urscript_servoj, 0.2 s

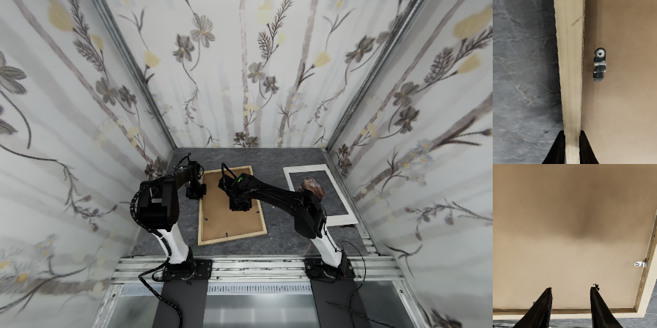R joints 58 130 116 -72 1 54, 246 84 80, 3 4 -100, 6 -100 -4, 36. L joints 2 109 71 -54 4 -7, 330 310 26, -3 -5 -100, 15 -99 4, 14. Camera -55 61 802, 63 -1 -77, -1 -100 1
servoj([1.0073, 2.2686, 2.0190, -1.2493, 0.0105, 0.9369]) # right
rq_move(158) # right
servoj([0.0417, 1.9077, 1.2359, -0.9354, 0.0689, -0.1275]) # left
rq_move(217) # left

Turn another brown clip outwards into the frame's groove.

servoj([0.9963, 2.3408, 2.0615, -1.2754, 0.0061, 0.9195]) # right
servoj([0.1648, 1.8650, 1.2040, -0.9313, 0.0456, 0.0567]) # left
rq_move(255) # left
